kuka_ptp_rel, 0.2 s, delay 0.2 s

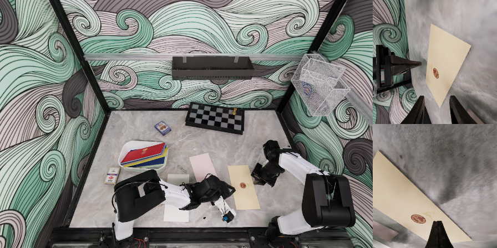R joints -2 86 47 -52 -12 35, 228 -279 36, -1 21 -98, -61 -78 -16, 0. L joints -66 109 48 29 4 92, 175 -144 57, 26 -81 -52, -16 49 -85, 35. Camera -128 53 884, 65 0 -76, -1 -100 0

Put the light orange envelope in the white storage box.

R: PTP_REL {A1 -0.09, A2 0.34, A3 -0.74, A4 1.00, A5 -0.07, A6 0.07}
L: PTP_REL {A1 -0.14, A2 1.41, A3 0.35, A4 1.13, A5 -0.12, A6 -0.06}
L: GRIP(36.4)
